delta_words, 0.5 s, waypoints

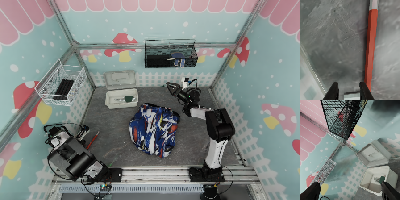R 134 605 607, -77 -21 60, 17 84 52, 84. L -447 835 279, -2 97 22, 92 10 -38, 31. Camera 881, 1 78 62, 100 -1 0

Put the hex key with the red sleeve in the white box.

R right 0 tipaway 0 open 1 L right 38 down 10 away 26 cw 1 tipright 7 open 1
